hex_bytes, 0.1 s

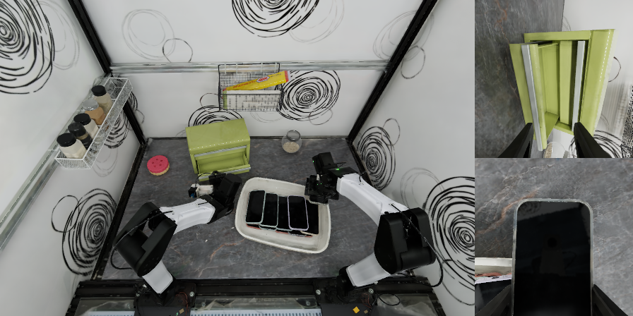R 333 784 473, 14 92 36, 97 -6 -22, 76. L -85 749 519, -24 41 88, -8 -91 41, 40. Camera 887, 0 77 64, 100 0 0

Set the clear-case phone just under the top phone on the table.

83984D8208007FC807669800800800800800800932
